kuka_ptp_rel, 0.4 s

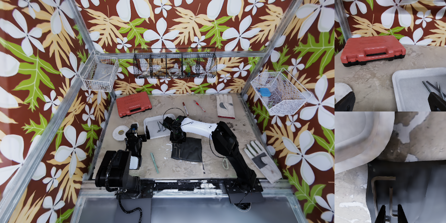R joints 51 132 107 -64 -1 61, 276 40 25, -1 -1 -100, -18 -98 2, 13. L joints -5 85 8 67 -6 -3, 345 290 125, 98 1 -18, 2 -100 3, 94. Camera -118 114 892, 61 -1 -79, -5 -100 -2

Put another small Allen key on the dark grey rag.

R: PTP_REL {A1 -1.74, A2 -4.18, A3 -0.29, A4 -0.80, A5 0.60, A6 -10.58}
R: GRIP(12.7)
